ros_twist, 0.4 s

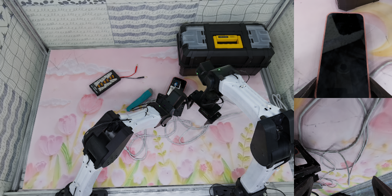R 302 -166 106, -15 19 -97, -78 -63 0, 87. L 405 -74 29, 63 -25 -74, -39 -92 -2, 74. Camera -18 42 921, 44 0 -90, -3 -100 -1

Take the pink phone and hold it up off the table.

right_twist: {linear: {x: 0.000, y: 0.000, z: 0.000}, angular: {x: 0.00, y: 0.00, z: 0.00}}
right_gripper: {position: 0.088}
left_twist: {linear: {x: -0.047, y: 0.053, z: 0.102}, angular: {x: 0.00, y: 0.00, z: -0.10}}
left_gripper: {position: 0.034}
